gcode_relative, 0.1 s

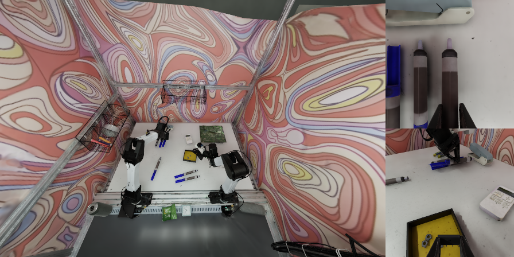R 333 -99 91, 45 83 -32, 87 -49 -3, 24. L 512 173 48, 51 -8 -85, -14 -99 2, 18. Camera -135 -55 921, 66 -3 -75, -2 -100 3

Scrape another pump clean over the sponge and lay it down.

T1 G91 G1 X-0.3 Y0.2 Z0.5 A0.1 B0.0 C0.1 S0.0
T2 G91 G1 X0.0 Y0.2 Z-1.8 A0.0 B0.0 C0.0 S0.0
